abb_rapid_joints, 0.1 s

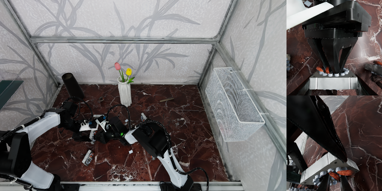R joints 49 128 65 36 -36 25, 270 165 47, 1 94 -35, 74 -24 -63, 18. L joints -6 92 58 -51 32 84, 271 184 75, -2 -54 -84, -100 1 1, 67. Camera -102 -110 867, 64 -1 -76, 0 -100 1
T_ROB_R: MoveAbsJ [49.4,128.2,65.4,36.3,-36.1,25.0], vmax, fine, tool0;
T_ROB_R: g_MoveTo 18.0;
T_ROB_L: MoveAbsJ [-5.6,92.4,57.8,-51.2,32.3,83.8], vmax, fine, tool0;
T_ROB_L: g_MoveTo 67.1;

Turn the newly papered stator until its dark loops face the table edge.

T_ROB_R: MoveAbsJ [49.4,128.2,65.4,36.3,-36.1,25.1], vmax, fine, tool0;
T_ROB_R: g_MoveTo 20.1;
T_ROB_L: g_MoveTo 26.6;
